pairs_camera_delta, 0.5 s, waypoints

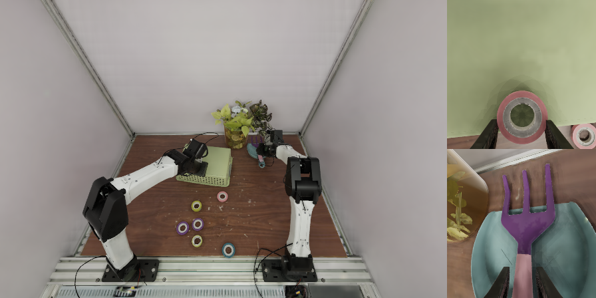R 222 10 994, -25 4 97, 95 22 24, 28. L -117 99 812, 13 21 97, 97 19 -17, 50. Camera 796, -1 -65 -76

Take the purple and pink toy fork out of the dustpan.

R: position x=+0 y=+0 z=+0 rotation rx=+0.1 ry=+0.0 rz=+0.0 grip=+1 | L: position x=+2 y=-10 z=-5 rotation rx=+1.4 ry=+1.4 rz=-0.5 grip=-42
